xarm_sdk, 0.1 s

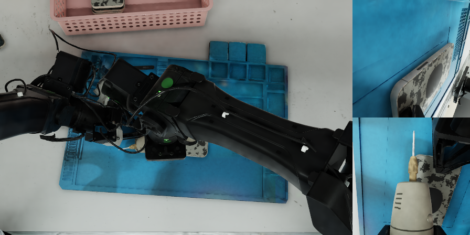R 211 17 94, 5 7 -100, 100 6 5, 35. L 251 67 21, -8 -80 -60, -6 -60 80, 0. Camera -5 -6 859, 32 0 -95, 0 -100 0
right.set_servo_cartesian([211.3, 16.8, 93.8, 177.2, -4.1, 93.4])
right.set_gripper_position(345)
left.set_servo_cartesian([250.6, 66.6, 21.3, 126.8, -0.1, -5.8])
left.set_gripper_position(0)

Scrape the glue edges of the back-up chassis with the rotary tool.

right.set_servo_cartesian([209.6, 22.7, 86.7, 177.8, -3.1, 93.1])
right.set_gripper_position(0)
left.set_servo_cartesian([249.8, 70.5, 16.5, 128.2, 0.5, -4.9])
